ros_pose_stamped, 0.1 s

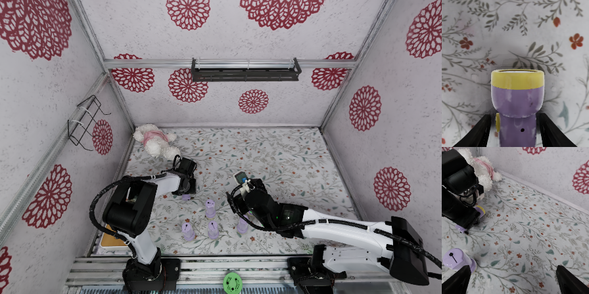R 233 -19 212, 80 40 -45, 51 -85 14, 93. L 339 216 16, 37 4 -93, 5 -100 -2, 59. Camera -131 53 888, 64 -1 -77, -1 -100 0
right_pose: {position: {x: 0.2326, y: -0.0190, z: 0.2119}, orientation: {x: -0.809, y: -0.263, z: -0.520, w: 0.081}}
right_gripper: {position: 0.0930}
left_pose: {position: {x: 0.3391, y: 0.2162, z: 0.0161}, orientation: {x: -0.982, y: -0.022, z: -0.189, w: 0.014}}
left_gripper: {position: 0.0589}

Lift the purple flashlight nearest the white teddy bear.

right_pose: {position: {x: 0.2354, y: -0.0148, z: 0.2081}, orientation: {x: -0.802, y: -0.261, z: -0.531, w: 0.080}}
right_gripper: {position: 0.0938}
left_pose: {position: {x: 0.3402, y: 0.2131, z: 0.0172}, orientation: {x: -0.982, y: -0.020, z: -0.190, w: 0.008}}
left_gripper: {position: 0.0590}
